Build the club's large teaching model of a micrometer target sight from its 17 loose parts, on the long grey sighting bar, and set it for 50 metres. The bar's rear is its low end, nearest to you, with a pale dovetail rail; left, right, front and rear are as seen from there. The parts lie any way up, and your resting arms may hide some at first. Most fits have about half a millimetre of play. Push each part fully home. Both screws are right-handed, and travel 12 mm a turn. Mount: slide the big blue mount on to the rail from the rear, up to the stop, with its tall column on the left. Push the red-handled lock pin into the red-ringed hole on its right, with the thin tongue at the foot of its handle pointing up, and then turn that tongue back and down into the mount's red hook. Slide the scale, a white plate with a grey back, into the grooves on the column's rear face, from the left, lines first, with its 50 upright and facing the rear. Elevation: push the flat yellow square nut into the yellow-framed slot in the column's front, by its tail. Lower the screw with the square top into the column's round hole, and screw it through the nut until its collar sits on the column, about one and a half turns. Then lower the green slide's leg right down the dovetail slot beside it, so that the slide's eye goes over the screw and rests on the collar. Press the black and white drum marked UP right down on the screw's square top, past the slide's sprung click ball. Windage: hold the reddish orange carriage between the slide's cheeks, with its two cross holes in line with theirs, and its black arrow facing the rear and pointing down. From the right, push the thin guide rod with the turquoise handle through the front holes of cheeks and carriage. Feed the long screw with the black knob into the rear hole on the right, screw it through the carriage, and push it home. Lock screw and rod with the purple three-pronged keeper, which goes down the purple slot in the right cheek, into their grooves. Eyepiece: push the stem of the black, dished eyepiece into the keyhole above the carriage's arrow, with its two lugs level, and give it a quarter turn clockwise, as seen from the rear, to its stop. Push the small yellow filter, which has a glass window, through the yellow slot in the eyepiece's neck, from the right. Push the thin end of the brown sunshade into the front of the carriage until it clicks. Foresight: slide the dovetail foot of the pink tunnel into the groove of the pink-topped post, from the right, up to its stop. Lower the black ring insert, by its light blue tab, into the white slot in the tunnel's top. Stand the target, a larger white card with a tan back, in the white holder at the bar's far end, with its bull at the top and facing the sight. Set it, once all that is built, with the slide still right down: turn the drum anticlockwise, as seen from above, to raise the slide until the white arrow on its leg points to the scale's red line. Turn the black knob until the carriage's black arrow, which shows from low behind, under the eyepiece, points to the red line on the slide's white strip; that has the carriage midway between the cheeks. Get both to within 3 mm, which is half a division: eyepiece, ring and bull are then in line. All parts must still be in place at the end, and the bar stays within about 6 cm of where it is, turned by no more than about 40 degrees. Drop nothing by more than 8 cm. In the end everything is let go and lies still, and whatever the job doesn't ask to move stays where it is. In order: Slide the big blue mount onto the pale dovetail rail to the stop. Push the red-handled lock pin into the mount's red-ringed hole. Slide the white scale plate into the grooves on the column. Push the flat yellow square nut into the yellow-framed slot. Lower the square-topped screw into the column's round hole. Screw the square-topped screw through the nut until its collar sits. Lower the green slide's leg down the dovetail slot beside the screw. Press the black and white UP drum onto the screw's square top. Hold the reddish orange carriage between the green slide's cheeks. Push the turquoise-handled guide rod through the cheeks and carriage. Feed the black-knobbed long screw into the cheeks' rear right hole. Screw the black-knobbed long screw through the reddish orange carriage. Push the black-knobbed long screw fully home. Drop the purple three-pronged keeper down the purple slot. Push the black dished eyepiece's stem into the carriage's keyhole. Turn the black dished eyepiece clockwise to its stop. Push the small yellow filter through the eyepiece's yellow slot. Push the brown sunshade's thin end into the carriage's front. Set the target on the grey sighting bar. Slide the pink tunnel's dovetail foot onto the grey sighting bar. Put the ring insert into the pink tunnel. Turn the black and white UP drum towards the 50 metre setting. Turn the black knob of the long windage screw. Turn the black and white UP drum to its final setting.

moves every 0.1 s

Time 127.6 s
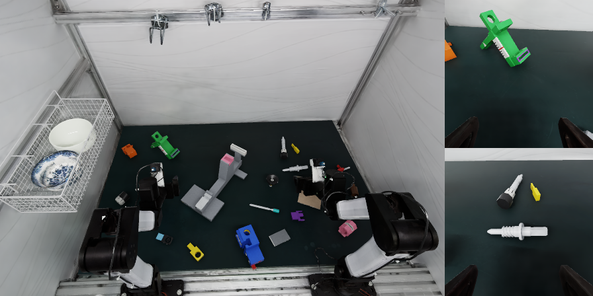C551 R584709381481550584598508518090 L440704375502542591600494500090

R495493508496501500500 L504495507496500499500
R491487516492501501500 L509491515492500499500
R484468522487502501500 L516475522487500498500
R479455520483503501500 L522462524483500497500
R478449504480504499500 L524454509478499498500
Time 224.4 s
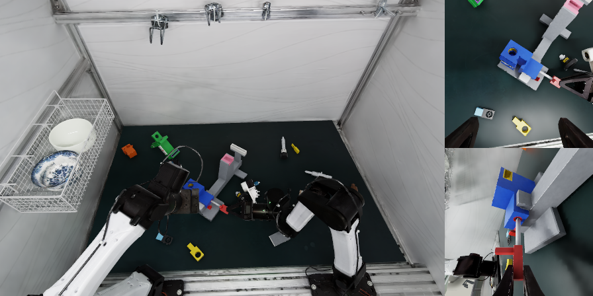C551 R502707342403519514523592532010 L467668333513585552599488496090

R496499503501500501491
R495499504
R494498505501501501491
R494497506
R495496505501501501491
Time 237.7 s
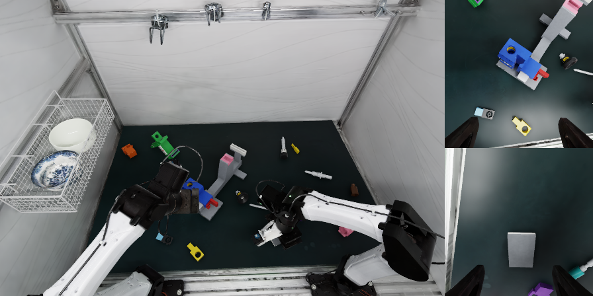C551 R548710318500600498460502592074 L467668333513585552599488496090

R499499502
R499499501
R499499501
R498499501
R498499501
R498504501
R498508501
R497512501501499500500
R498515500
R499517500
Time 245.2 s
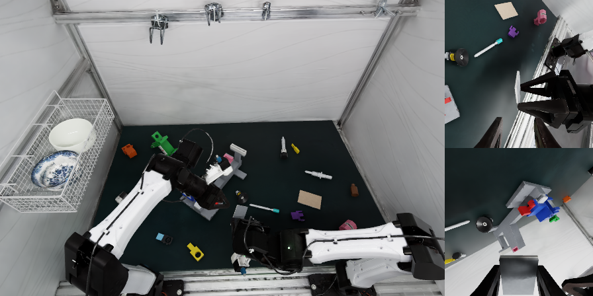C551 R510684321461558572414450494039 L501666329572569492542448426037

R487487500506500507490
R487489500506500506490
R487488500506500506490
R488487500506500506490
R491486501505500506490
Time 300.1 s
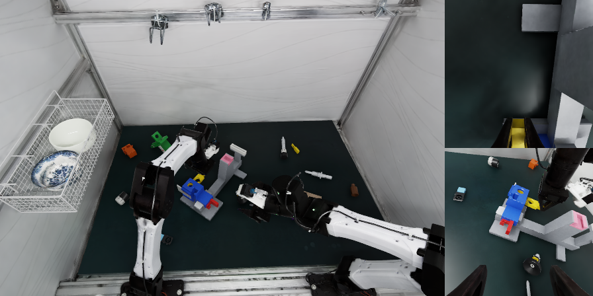C551 R515679338426553542533473591069 L479706383512598513582497443015

L504486502505502498490
L504486503505502498490
L505486502505501498490
L504486502505501498490
L504488502504501498490
L503492502503501499490
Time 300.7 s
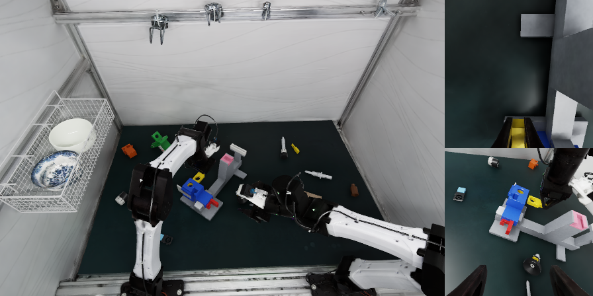C551 R515679338426553542533473591069 L480703383513598516582498442016

L502498501
hold
L500502500
L500502500
L499502500
L500502500
L500502500
L499502500
L500502499
L500502499
L498501497
L497500496
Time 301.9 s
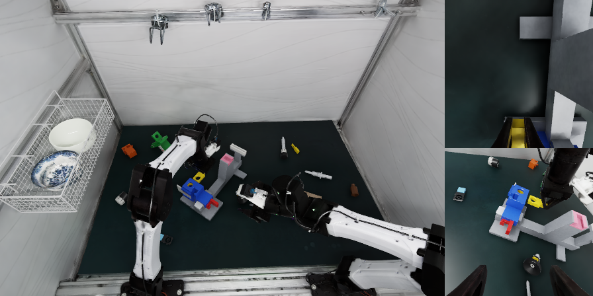C551 R515679338426553542533473591069 L480703383514598517581499442016

L496499495499499500490
L495496496
L495494496
L495493496
L497492498
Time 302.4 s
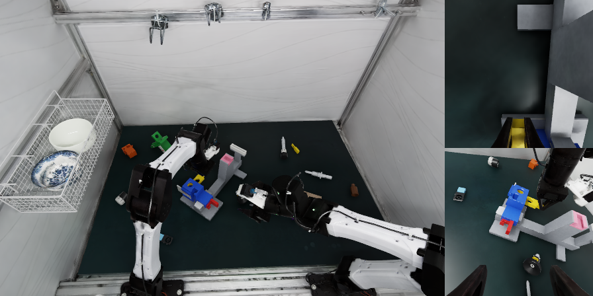C551 R515679338426553542533473591069 L479704381513598515581498442016

L498492499
L498493499
L498494499
L498494499
L498496499
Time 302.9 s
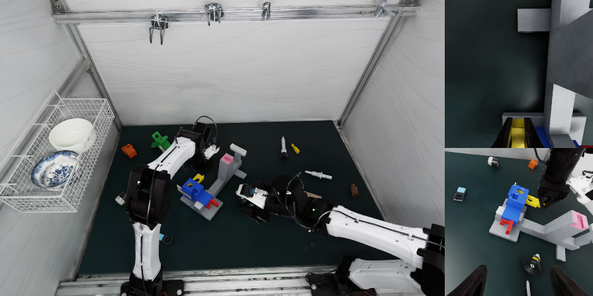C551 R515679338426553542533473591069 L479702381514598517581499442016

L498499499
L498501499
L499502499
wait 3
L499501499498499500490
L497501498
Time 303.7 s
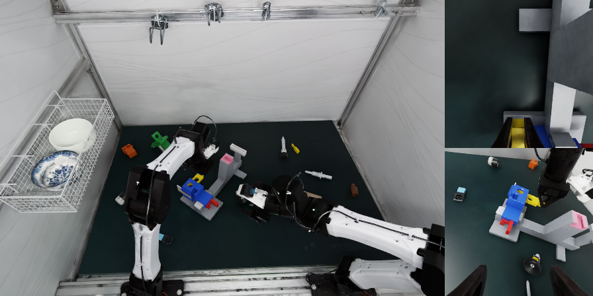C551 R515679338426553542533473591069 L479702381514598517581499442015

L496501497
L495502495497499501490
L493503492497499502490
L492503490496499503490
L491504487496499503490
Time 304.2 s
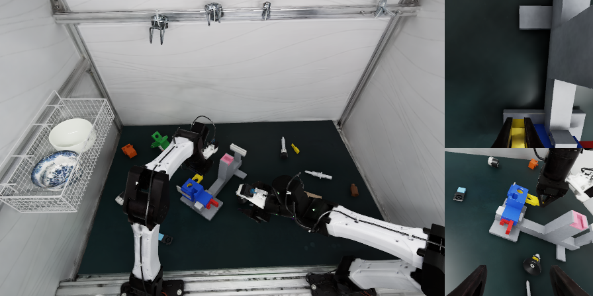C551 R515679338426553542533473591069 L478702380514598516582498442016

L490505486495500504490
L488505484496500503490
L489504485497500503490
L490504487497499502490
L493504490
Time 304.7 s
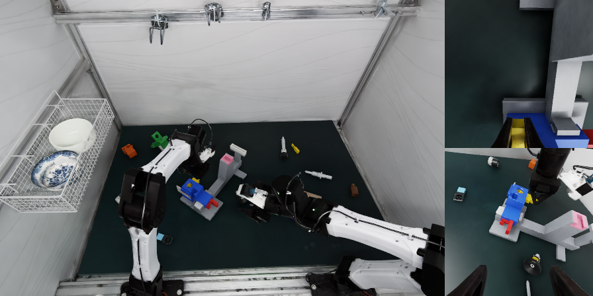C551 R515679338426553542533473591069 L475702376512598513582497443016

L494503491
L493503489
L492503489
L492504488
L494504490
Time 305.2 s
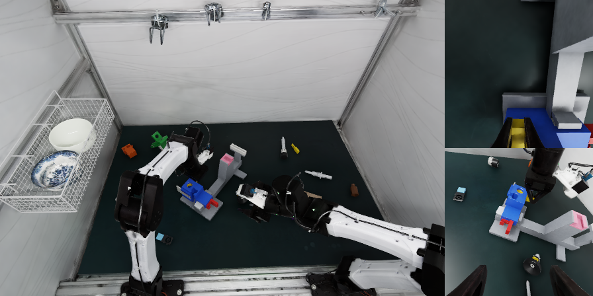C551 R515679338426553542533473591069 L473702373512598514582498443016

L496504493
L497503495
L497503495
L497504495
L497503495
L497503495
L497503496
L497503496
L498503496
L498503496
L498503496
L498503496
L498503496
L498503496
L498503496
L498503496
R502501506497503501500 L499502498499500501531
R504502512494506501500 L500502499499500500531
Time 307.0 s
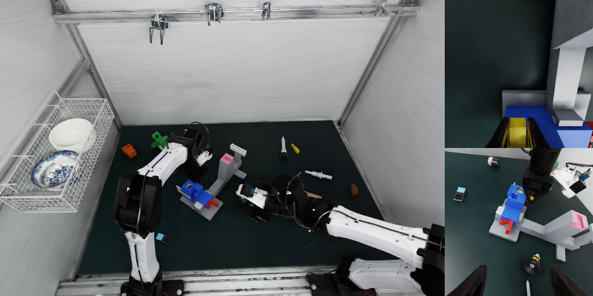C551 R515679339427553543534474590069 L473702372512598513582497443034

R508503521489511501500 L501500502500500499522
R511504527485515502500 L500499502
R513503529482518503500 L500495501
R515505528480519503500 L499490500
R516507526479519503500 L498484500
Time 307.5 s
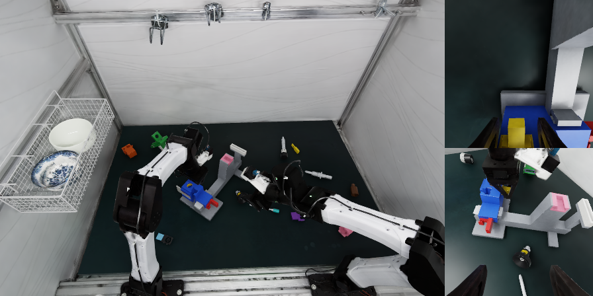C551 R519680349434558548550486586069 L473702372513598513582497443045

R517508525479519503500 L497478499
R519509523479520503500 L497472498
R519509523479520504500 L498467499
R521510522479520504495 L499458495505498499500
R522510522480521504495 L501451491508496498500
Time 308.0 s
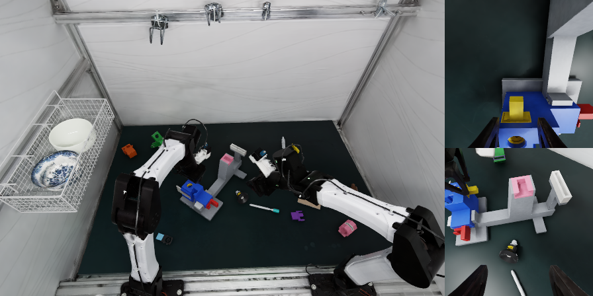C551 R527682362445567550572508569066 L470696368511599508583496444045

R521510519481520504495 L503447485511493497500
R520509516482519504500 L506446486515489496500
R516508512485515504500 L508457492515489495500
R517508511485515504500 L509463490516487494500
R517508512485515504500 L508466488517485493500
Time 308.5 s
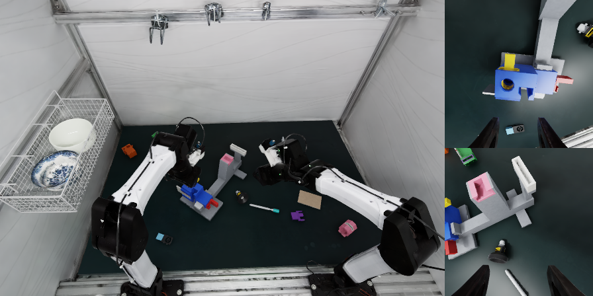C551 R535684370454574549585521549063 L468682355509598515588499453045

R515507511487514503500 L508468491517485493500
R518507512486516504500 L508464492519484491500
R521508512485517504500 L507465491520482490500
R518507510487514503500 L507473496518485491500
R520508510486516503500 L506473495519483489500
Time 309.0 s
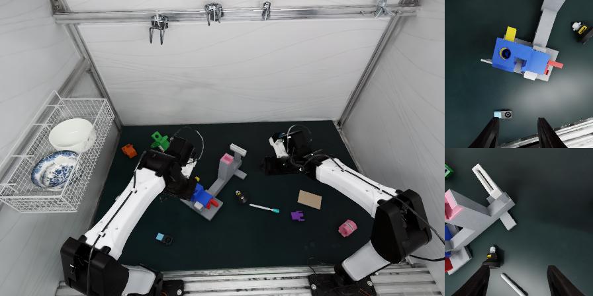C551 R542685376460578548591529528063 L466675342508596527595500469045

R521510509485517504500 L504474493520481487500
R526510512484521505500 L502476489520480486500
R529511513483523505500 L502473489522480484500
R530511511483523505495 L504474499521483484500
R529511510483523506495 L506477505518486486500
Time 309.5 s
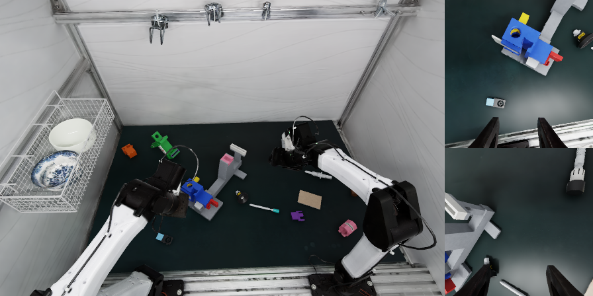C551 R551687383467583545593536502061 L463673329509592539599496487045

R530512507483523506500 L509479515515490489500
R530512506482523506500 L512480520513494491500
R530512505482523506500 L514481523513496492500
R530512504483524506500 L514480523513498492500
R531513502483524506500 L514480522513498492500
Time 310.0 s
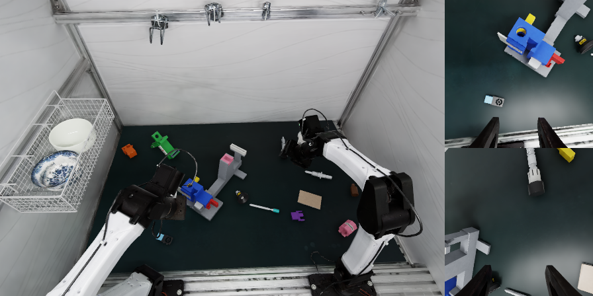C551 R564690389474588540585540466059 L462673328508590542600493495045

R531513501483524506500 L514480522513499492500
R531513500483524506495 L513480520512499493500
R531513499483524506495 L511482518510500494500
R531514497483524506500 L509484514508500495500
R531513496483525506500 L506488511507500496500
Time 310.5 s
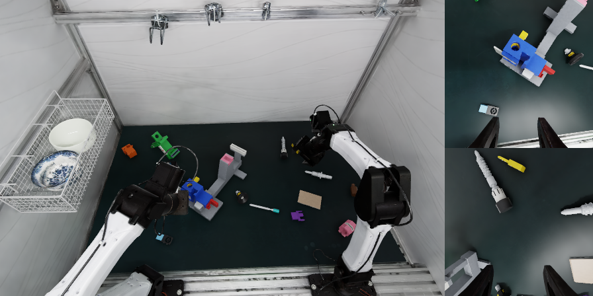C551 R576692392479592534570539440054 L464670332512586549599489495045

R531514494483525506500 L504493507504500498500
R531514493483525506500 L502497503
R531514492483525506500
R531515491483525506500
R531515489483525506500
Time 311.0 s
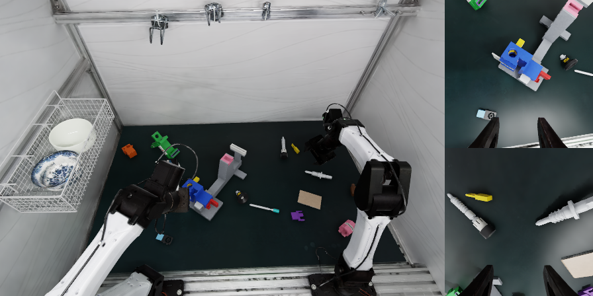C551 R590695394483595526543531415054 L465668334514584552599487495045

R530515488482525506500
R529516487482525506500
R529516486482525506500
R528518483482525506500
R526517482483524506500 L499502499
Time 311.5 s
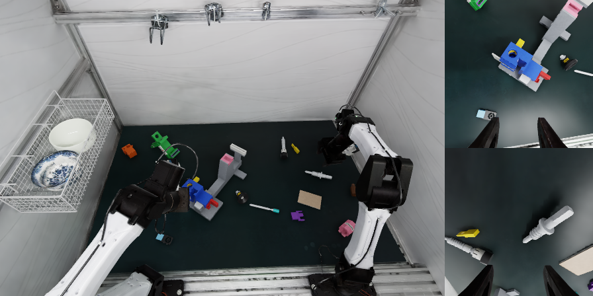C551 R603699394484597518513520403054 L465668334513584552599488495045

R518514484485518505500
R513513485486515505500
R510513485487513504500
R509514485488512504500
R510514484488511504500
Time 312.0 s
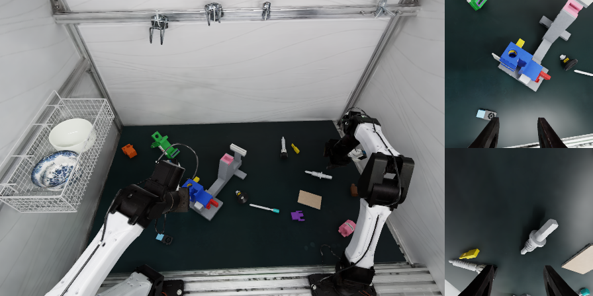C551 R609702393484598513495513401054 L465668334513584552599488495045

R506511486490508503500
R504511488490507503500
R502512488491506503500
R502514488490506503500
R503516487490506503500
